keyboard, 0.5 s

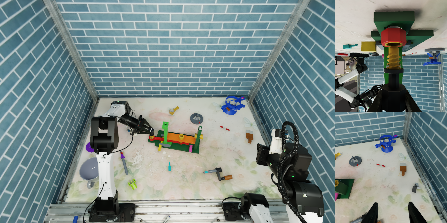R 401 611 319, 16 52 84, 98 -1 -19, 42. L -95 798 516, 86 47 -17, 19 0 98, 30. Camera 903, 1 77 64, 100 -1 0

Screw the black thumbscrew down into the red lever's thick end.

L> a2 f12 q1 x14
